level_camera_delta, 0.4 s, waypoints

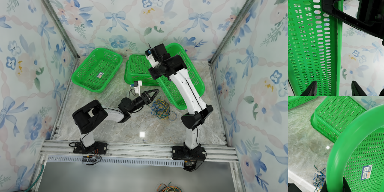R 73 680 511, -18 85 50, 83 -15 54, 15. L 81 737 415, 84 -29 47, 1 -84 -54, 51. Camera 998, 1 89 46, 100 -2 0

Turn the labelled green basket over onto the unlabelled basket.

R500503500499500499485 L539482523501499501501
